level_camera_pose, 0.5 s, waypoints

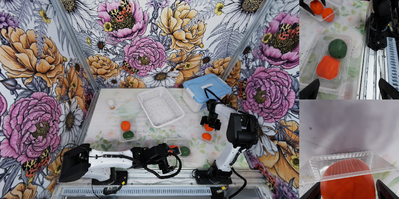R 442 854 435, 17 98 -7, 86 -19 -47, 80. L 129 761 201, 77 61 17, 21 1 -98, 93. Camera 891, 0 77 64, 100 0 0
R610714359517598493586481453080 L532690300577561517521501402093

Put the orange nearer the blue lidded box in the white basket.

R612715359520598493586479454066 L532690300577561517521501402094
